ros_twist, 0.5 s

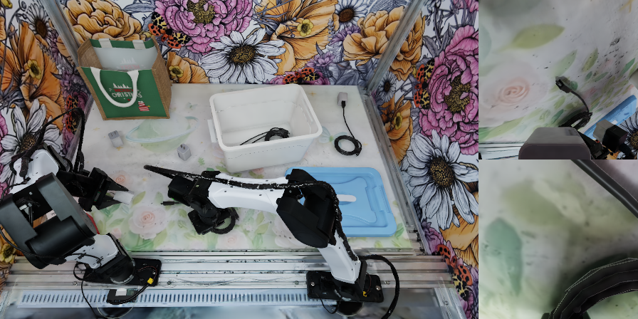R 144 80 19, 3 3 -100, 58 -82 -1, 16. L 181 334 108, 22 -60 -77, 78 -37 51, 34. Camera -162 -7 844, 55 2 -83, 6 -100 2

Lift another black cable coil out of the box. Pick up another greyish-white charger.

right_twist: {linear: {x: 0.000, y: 0.000, z: 0.001}, angular: {x: 0.00, y: 0.00, z: 0.00}}
right_gripper: {position: 0.000}
left_twist: {linear: {x: 0.000, y: 0.000, z: 0.000}, angular: {x: 0.00, y: 0.00, z: 0.00}}
left_gripper: {position: 0.000}
